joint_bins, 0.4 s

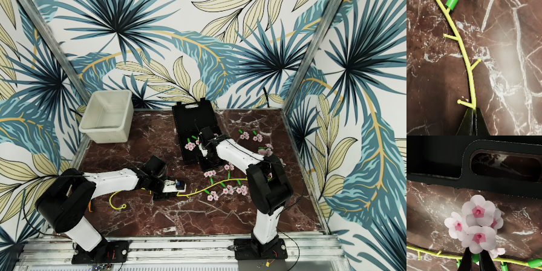R joints 29 105 75 -49 -5 10, 323 -108 63, 11 17 -98, 34 -93 -12, 9. L joints -37 98 46 -18 27 54, 218 43 14, -5 -55 -83, -100 10 -1, 4. Camera -99 -74 880, 60 -2 -80, -2 -100 1

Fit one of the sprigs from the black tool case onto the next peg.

152 106 89 157 145 207 9 128 128 129 127 129 128 0
